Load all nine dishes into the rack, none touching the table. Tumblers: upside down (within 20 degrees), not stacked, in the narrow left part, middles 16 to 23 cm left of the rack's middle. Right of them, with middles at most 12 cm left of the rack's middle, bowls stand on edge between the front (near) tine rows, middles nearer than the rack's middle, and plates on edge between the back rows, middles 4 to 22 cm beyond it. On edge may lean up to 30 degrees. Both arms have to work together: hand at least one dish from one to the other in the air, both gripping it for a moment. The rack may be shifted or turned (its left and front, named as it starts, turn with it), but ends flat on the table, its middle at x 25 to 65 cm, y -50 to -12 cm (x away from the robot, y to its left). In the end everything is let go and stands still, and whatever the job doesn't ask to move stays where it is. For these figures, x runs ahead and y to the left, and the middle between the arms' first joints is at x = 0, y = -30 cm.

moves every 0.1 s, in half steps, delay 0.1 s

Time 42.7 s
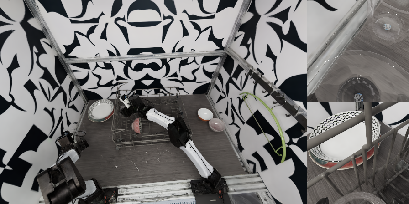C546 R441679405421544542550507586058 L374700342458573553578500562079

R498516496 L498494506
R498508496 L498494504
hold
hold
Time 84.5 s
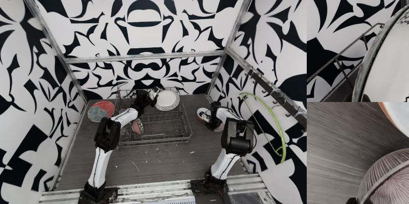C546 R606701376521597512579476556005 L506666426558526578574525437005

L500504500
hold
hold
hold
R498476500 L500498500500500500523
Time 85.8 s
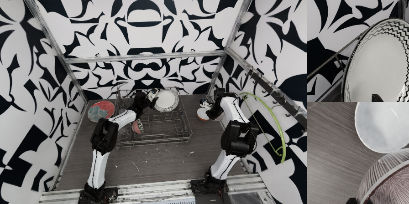C546 R593671383502597524580485558005 L501661419558524578574525437027

R343352484526496558497 L348426462494488528500
R333366481524498562497 L337446455490488535500
R325372478522498566497 L339476443481490541500
R319388478515498569497 L344510428473492544500
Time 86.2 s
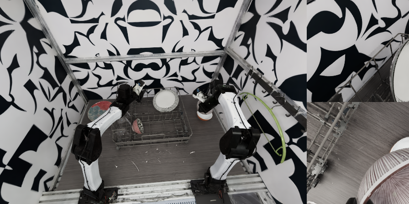C546 R569655383474591531579502561005 L476637415548521585577536447027

R313398478511498571497 L347528416469492546500
R309414479505498573497 L348546404465492546500
R307426481501498572497 L349552394465492546500
R309444477493498574497 L351568386461494548500
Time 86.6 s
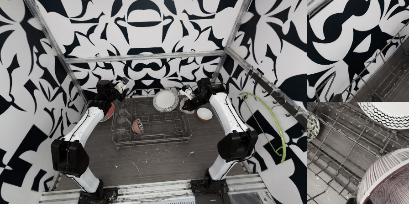C546 R539649380446580527572528563005 L449629404535532588574548453027

R309452477487496573497 L353580382457494547500
R311454479483494579497 L358604380453494549500
R309452483482490585497 L362622379449496549500
R322462488478484591497 L370646381445500548505
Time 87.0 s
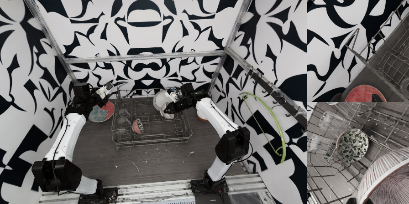C546 R510652374423562513557559557005 L423631388518546587566560455027

R334470493476478595497 L375654385443502546505
R376470500482476583497 L386672398447510549500
R412462498491476574497 L396682411453516549500
R450436499506482557497 L418698436466526556500
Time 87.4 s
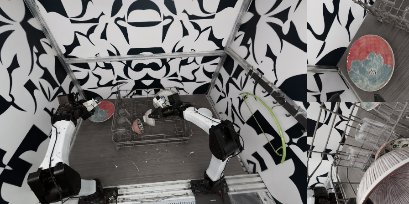C546 R490661372406534498530585543005 L401649375502564577552565445031

R472420496517486541497 L434700462480534561500
R484414495522490530497 L464688492500540566500
R490428493523492522497 L483670517515544569500
R495442492519494515497 L489630545517534553500
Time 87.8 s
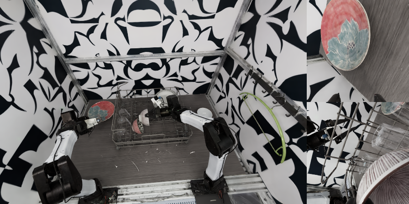C546 R487657373403522494517588544005 L394679370496568574524572435031

R494448494517496513497 L488594565512522537500
R496454494515498511497 L490542555511512523500
R496460496513498509497 L492520528505506514500
R498466494512500507497 L496512506499502508500
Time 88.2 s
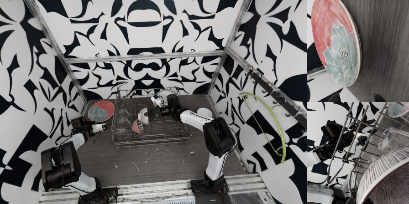C546 R486654373402519493513587547005 L393689379493560579508580440031

R500474496510500505497 L500522494494500504500
R502484498506500502497 L503530488488500501500
L505534484486500499500
R502508502 L505534484486502497500
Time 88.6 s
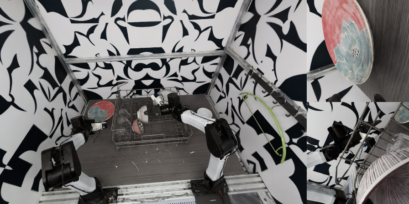C546 R486650372402516493510585551005 L392687380492558581505581442031

R502510502 L505534484486500497500
R500508502 L505528486488500497500
R500508502 L503520490492500497500
R502508502 L502510494
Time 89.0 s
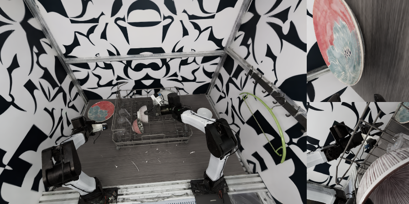C546 R486650372402516493510585551005 L392690378492562578506578438031

R500508502 L502506496
R500508502 L502504498
R500506502
R500506502
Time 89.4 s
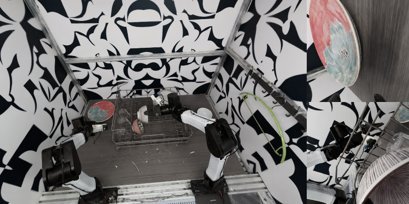C546 R486650372402516493511586551005 L392691378492563577506578437031

R500504504
R500504504
R500504504
R500504504
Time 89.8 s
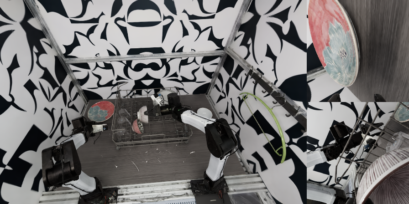C546 R486651372402517493511586551005 L392691378493563577506577437031

R500504504
R500504504
R506520502 L499512516
R514536501500498502497 L500528530
R512554499 L499542542
R510564499 L497540552
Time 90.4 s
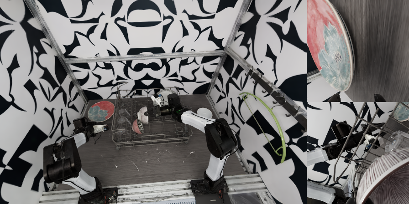C546 R487654371402517493511586550005 L394698379495566575506575434031

R504564500 L490524559510496503500
R502560500502494504497 L486512567514496503500
R500556500504494504497 L484492555514496503500
R500554498506496504497 L483478539514494503500
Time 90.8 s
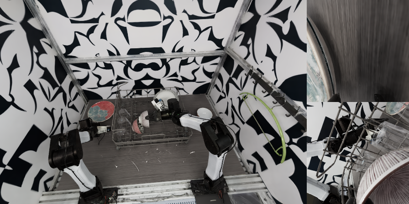C546 R487664372402518493512587548005 L394707385495567574506574433031

R502552496506496504497 L486468535512494503500
R502548496506496506497 L485468539510496503500
R500540496504496506497 L487472545508496503500
R498536496504496504497 L489478545506496500500
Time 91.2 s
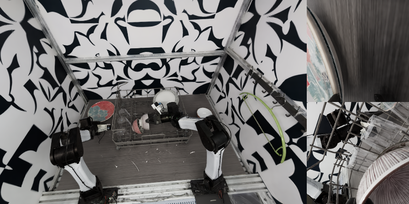C546 R487673371402517493511586549005 L393705389494564577505577436031

R498530496502496504497 L491484540
R498530494 L491486538
R499534492 L490488527
R499538492 L491490517
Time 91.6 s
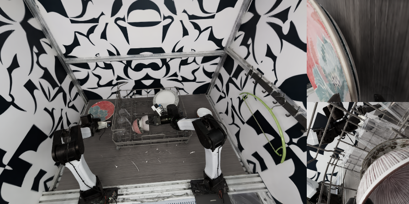C546 R487677372402517493511586551005 L393704394494563578504578437031

R499528492 L493492510
R500518494 L493492508
R502514494 L493492510500496500468
R502514494 L493490510500496500468
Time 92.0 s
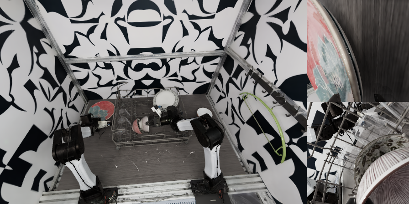C546 R487679372402516492509585552005 L392704394494563577505578437013

R502514494 L495492508502496500487
R502514494 L500504498496500502494
R500512496 L503514490494500502495
R500510496 L503514490494500502496
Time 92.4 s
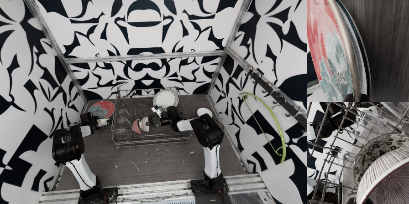C546 R487680371401515492509585552005 L391701397493561579506580440005

R500506498 L503514490494502500496
R500504498 L505514490
L505514492
L503514492
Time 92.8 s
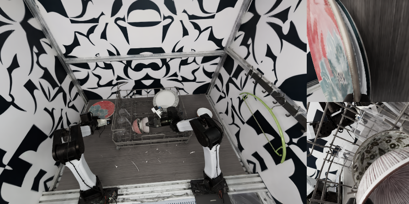C546 R487680371402515491509586550005 L391701397493561579506580440005

L503512492
L503512492
L502510494
L502510494
L502510494
L502510494
L500510494
L502510494
L502510494
L500510494
L502510494
L502510494
R500498502502500500527 L502484494
R500498502502500500527 L502458494
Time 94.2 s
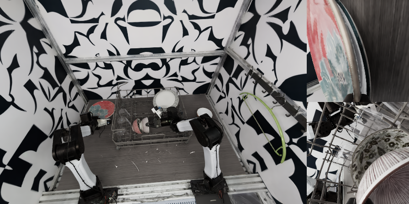C546 R487681371402516492509586550021 L391701396493561579506579439005

R500498502502500500519 L501414492
L500374494498498500496
R512494501503506490500 L482338477494480494496
R526488500503512480500 L462312461491462489496
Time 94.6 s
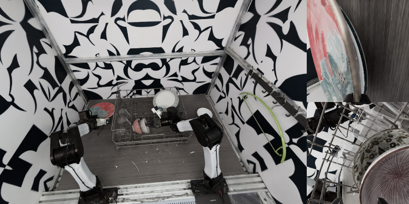C546 R487681371402516492510586551030 L392695391494571570507570429004

R554478504504514476500 L461280453495446478496
R578468505503514478500 L463254453504432468496
R609458525501526460500 L490232475523432455496
R626452538498538442500 L508212497541434449496
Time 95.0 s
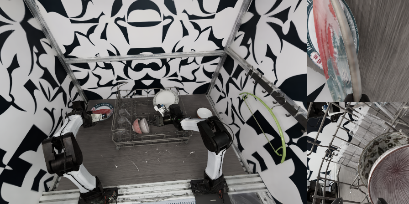C546 R496674373403526501522581554030 L392678379491587548532548418004

R642440531497542424500 L537206520556442440496
R659442515496540412500 L562206534565452432496
R678470500487538401500 L585216542569464424496
R691500493479536392500 L601230545570474418496
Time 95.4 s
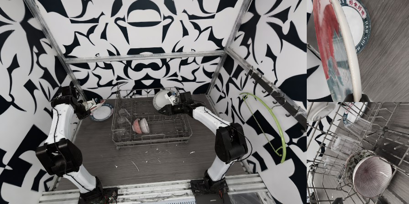C546 R516655384420554526558562552030 L398648377500585552563540434004

R698524499475534390500 L621250546564486410496
R700536509473534392500 L633262543558494406496
R701564519469530396500 L646266534551498399496
R703578521469528400500 L657266522547502395496
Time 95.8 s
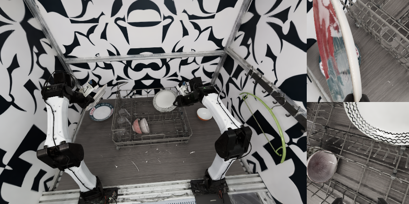C546 R543651392459583539589526538030 L415627380526575560581516444004

R699594517468522408500 L671288521533504390496
R691598517470518416500 L681312522519506389496
R669608515472514432500 L679364544503500398496
R649616518476510444500 L672406564490496407496
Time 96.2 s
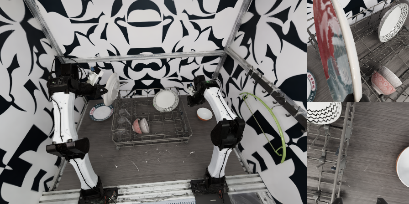C546 R570664399500595531596492527030 L438615384551561560584479450005

R605610515482506463500 L675454574481494419496
R567608514486502475500 L689498583475498424495
R535574510491500487500 L679536584470496436493
R520544505495500492500 L657560585466490444491
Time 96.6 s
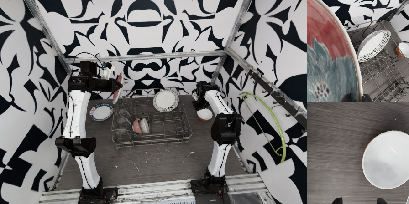C546 R582679401513596525594480527030 L460619395560556557580455460009

R512522499496502496500 L611552578475488454491
R509520491494504496500 L567532575490486463500
R509522485490504497500 L524466566516486473500
R500500500500500500500 L500500500500500500500
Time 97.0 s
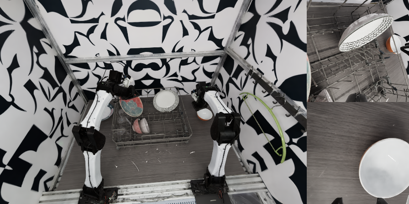C546 R583679403514595527594478527030 L477643400565564541575438478000

R500500500 L500500500500500500500
L498492504
L498474526514496495500
L500456534521494491500
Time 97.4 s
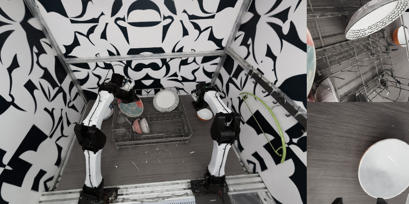C546 R583679404515595528594478527030 L476649396563571532578439484000

R500502496 L502444534527494490500
R500500496 L502438536529494490500
R500500496 L501436538529494490500
R500500496 L501426538531494488500
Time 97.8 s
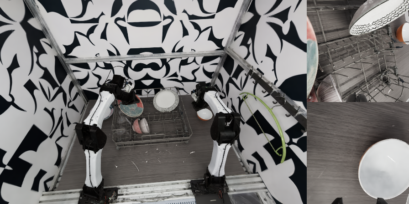C546 R583679404515595528594478527030 L476651396562572531578439485000

L502430536529494490500
L502438530527496492500
R500496498 L503446522522498493500
R502496498 L503460514518500495500
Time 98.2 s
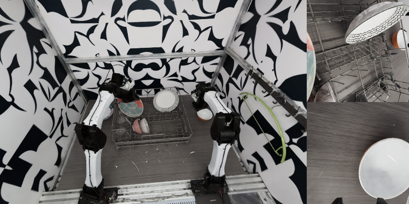C546 R583680403515595528594478527030 L476646399564568537576438482000

R500496498 L503472508512500497500
L502484504508500499500
hold
L500506500
